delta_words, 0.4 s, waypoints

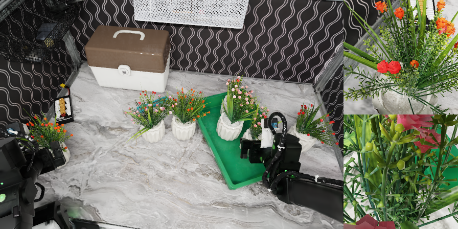R 293 650 394, 0 51 86, 100 0 1, 99. L -389 575 310, -31 58 75, 92 0 38, 99. Camera 720, 0 79 62, 100 0 0

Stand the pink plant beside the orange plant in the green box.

R left 6 up 40 near 61 tipaway 0 open 1 L right 0 open 1
